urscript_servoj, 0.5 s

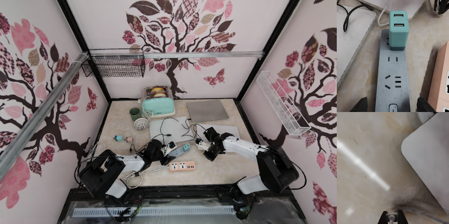R joints 26 85 43 -43 -4 -21, 213 -189 30, 5 10 -99, 72 -69 -3, 13. L joints -40 85 22 24 19 14, 226 41 49, 35 -72 -60, -90 -44 0, 56. Camera -123 63 877, 64 -1 -77, -2 -100 -1
servoj([0.4481, 1.4795, 0.7543, -0.7522, -0.0670, -0.3579]) # right
rq_move(219) # right
servoj([-0.6957, 1.4892, 0.3892, 0.4179, 0.3325, 0.2462]) # left
rq_move(106) # left

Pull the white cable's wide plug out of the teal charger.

servoj([0.4632, 1.4662, 0.7311, -0.7014, -0.0433, -0.3350]) # right
rq_move(235) # right
servoj([-0.6948, 1.4885, 0.3892, 0.4148, 0.3326, 0.2475]) # left
rq_move(103) # left
